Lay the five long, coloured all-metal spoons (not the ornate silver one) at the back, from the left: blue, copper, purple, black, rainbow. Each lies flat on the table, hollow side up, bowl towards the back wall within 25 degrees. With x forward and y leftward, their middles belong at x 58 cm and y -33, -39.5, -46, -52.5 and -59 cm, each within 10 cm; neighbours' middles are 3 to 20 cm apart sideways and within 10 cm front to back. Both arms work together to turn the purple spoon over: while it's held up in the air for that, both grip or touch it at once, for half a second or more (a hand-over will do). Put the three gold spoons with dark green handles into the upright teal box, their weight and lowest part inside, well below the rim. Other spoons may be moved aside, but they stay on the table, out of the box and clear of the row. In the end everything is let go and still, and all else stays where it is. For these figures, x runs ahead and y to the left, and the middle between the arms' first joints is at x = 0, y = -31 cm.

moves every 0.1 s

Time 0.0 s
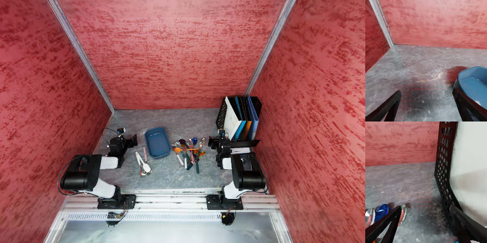C549 R562698389500536593600503499090 L407697389497535594600494505091

R499499497497499500500 L502495499
R497499495495499501500 L504491499499500500500
R494495490490498501490 L514486495496500500500
R492490487487497502490 L524481492494500500500
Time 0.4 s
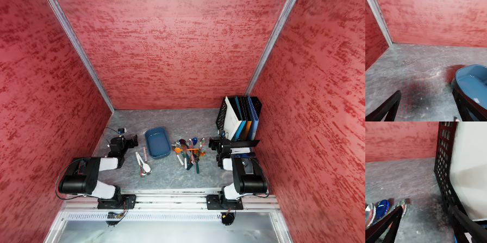C549 R562699387500542591600503498083 L410696388499537593600494503091

R490489484482496502486 L535483489490500500490
R486494479477495503491 L540491485485498500490
R484502473471494504485 L547503478479497501486
R482506467467493504489 L550509473475495502491
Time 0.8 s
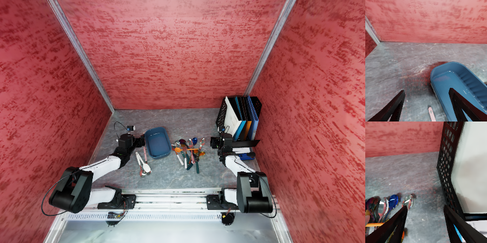C549 R560693384497554584600505501067 L425690385504544590600494498077

R482507461464493504482 L553510468473494503487
R480505457462492505488 L553509466472492503491
R479503453460492505481 L555512464470492504486
R479501449459492505487 L556516461468491506490
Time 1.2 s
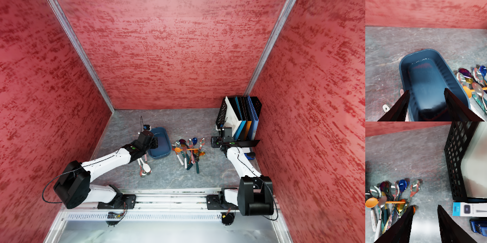C549 R555690376489579560599510504041 L454689377508567574600493495058

R481505452462492504486 L556517459468492507485
R484508454466493504493 L556514457468492507490
R488507462474494503494 L554511457469492507485
R490504470481495502500 L554510457469493507490
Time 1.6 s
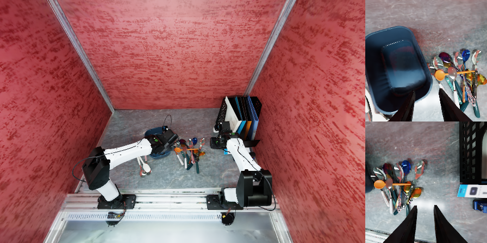C549 R552691367484592535599515505029 L480691368506585553600494497039

R492500480489496502500 L552513456469494507487
R493499488493496501500 L548516456470496507492
R495498493496497501500 L536523460473496508491
R495497496498497501500 L525528464477497508495
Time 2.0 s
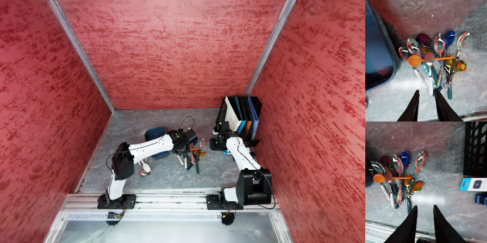C549 R551692364484595528599516504029 L502694359506595532600494499025

R495496497499497501500 L511531471482497508495
R495496497499497501500 L503533477486497507500
R496496498499497501500 L498527484491498506500
R497498499 L497521490494498504500
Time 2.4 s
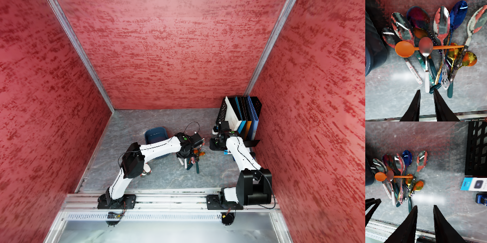C549 R550691363483595527598516506029 L506703354503598521600497501022

L496516493496499504500
L495515494497499504500
L494514494497499505500
L492513493497499505500
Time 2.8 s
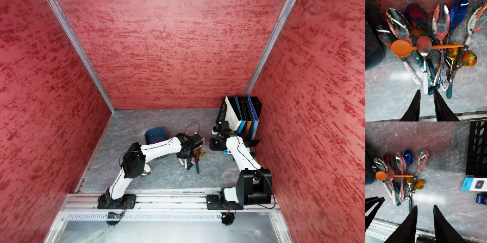C549 R550691363482595527598517507029 L507704354504598520600496502022

L492512493497499505500
L492510493497499505500
L492509494497499505500
L492509494498499505500
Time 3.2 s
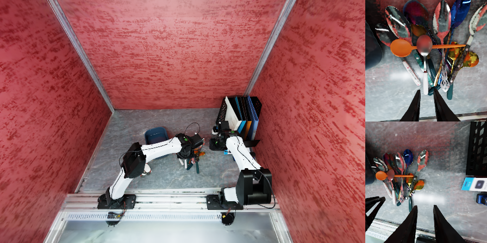C549 R550691363482595527598517507029 L507705354503598519600496502022

L492508494498500505500
L493506495498500504500
L494504497499500503500
L496502499
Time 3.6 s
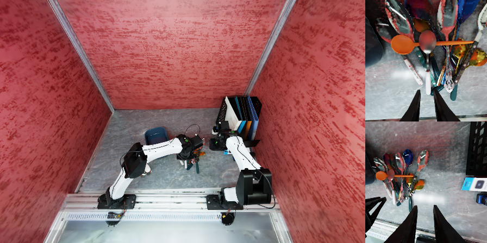C549 R550691363482595527598517507029 L506707352500598517600499502022

L497501500
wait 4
L500499501
L500498501
L500498501
L501498501
L501498501
L503506501
L505514500
L506520499
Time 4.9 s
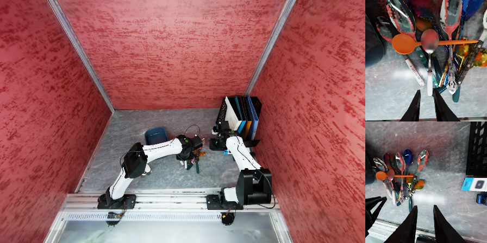C549 R550691363482595527598517507029 L505709352499598517600501502022

L508525499500500500500
L508524499
L508520501
L507515501
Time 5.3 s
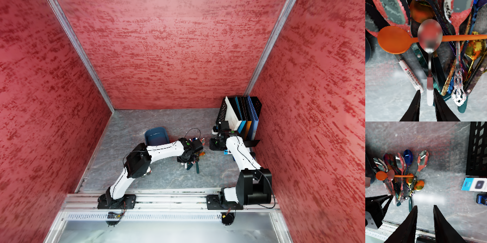C549 R550691363482595527598517507029 L506715351498599517600502502022

L507512502
L506510502
L504510501
L503509501
